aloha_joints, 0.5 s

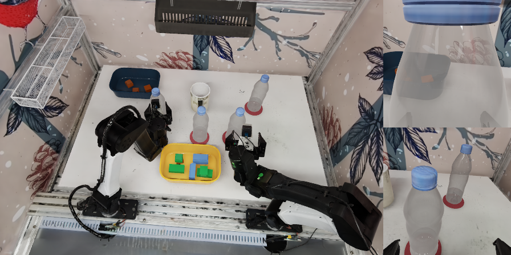R joints 55 58 19 17 61 12, 268 -185 180, 97 -15 -20, -12 -98 15, 90. L joints -31 118 35 82 -42 -1, 429 178 113, 98 19 -4, 19 -98 1, 63. Camera -192 -7 946, 53 3 -85, 7 -100 1
[-0.540, 2.059, 0.609, 1.425, -0.730, -0.023, 0.70, 0.960, 1.017, 0.325, 0.297, 1.063, 0.204, 0.99]

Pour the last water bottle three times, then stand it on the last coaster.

[-0.540, 2.055, 0.608, 1.398, -0.730, -0.026, 1.00, 0.960, 1.017, 0.325, 0.297, 1.063, 0.204, 1.00]
